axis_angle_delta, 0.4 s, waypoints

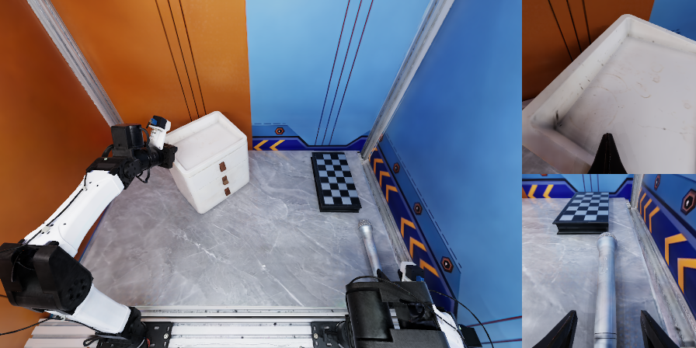R 147 -451 83, 93 -3 -38, -3 -100 2, 60. L 491 232 280, 82 -28 -50, -33 -94 -1, 0. Camera -58 -63 795, 65 0 -76, 0 -100 -1

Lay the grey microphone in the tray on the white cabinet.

right position: 0.0 0.4 -0.1; rotation: 0.97 -0.25 -0.01 1.7; gripper: 6.0
left position: -0.1 0.2 -1.4; rotation: 0.16 0.97 0.21 2.5; gripper: 0.0
